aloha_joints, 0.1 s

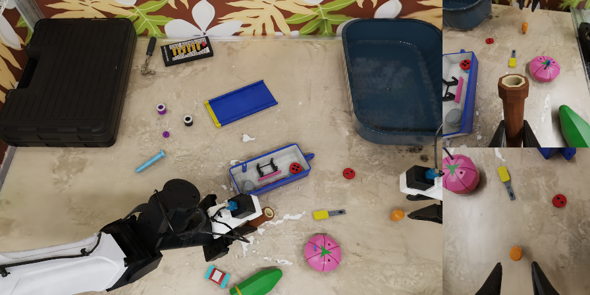R joints -23 85 52 -63 -30 -104, 231 -312 83, 10 49 -87, 98 -19 0, 32. L joints -47 81 23 27 23 15, 191 1 80, 23 -83 -50, -96 -26 0, 18. Camera 18 24 703, 47 5 -88, 3 -100 -4
[-0.819, 1.420, 0.396, 0.467, 0.405, 0.255, 0.20, -0.409, 1.488, 0.914, -1.095, -0.517, -1.810, 0.35]

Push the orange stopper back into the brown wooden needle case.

[-0.819, 1.420, 0.396, 0.467, 0.405, 0.255, 0.05, -0.431, 1.502, 0.901, -1.088, -0.502, -1.843, 0.36]
